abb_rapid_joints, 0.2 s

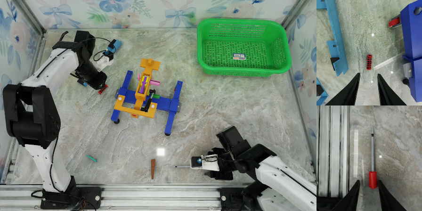R joints 31 58 19 -38 -23 -58, 103 -168 25, -4 43 -90, 100 2 -4, 41. L joints -6 120 95 -58 3 29, 424 249 69, 10 -8 -99, -58 -81 0, 40. Camera -2 0 844, 39 1 -92, 0 -100 -1
T_ROB_R: MoveAbsJ [30.8,58.5,19.4,-38.5,-22.8,-57.6], vmax, fine, tool0;
T_ROB_R: g_MoveTo 40.9;
T_ROB_L: MoveAbsJ [-6.2,119.8,94.8,-58.3,3.4,29.4], vmax, fine, tool0;
T_ROB_L: g_MoveTo 39.8;

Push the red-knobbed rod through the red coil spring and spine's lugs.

T_ROB_R: MoveAbsJ [32.4,60.1,18.5,-33.8,-21.6,-56.2], vmax, fine, tool0;
T_ROB_R: g_MoveTo 40.6;
T_ROB_L: g_MoveTo 40.0;
